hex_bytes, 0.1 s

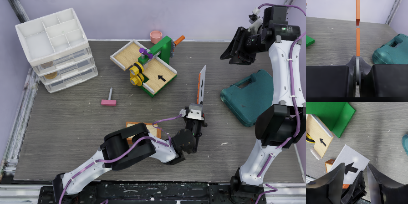R 271 713 582, -41 76 50, 85 52 -8, 36. L 183 849 472, 25 -18 95, 93 -22 -28, 3. Camera 980, 0 87 49, 100 0 0

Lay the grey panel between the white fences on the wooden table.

80080080080080080096982B7ED80184B7F7733FFF
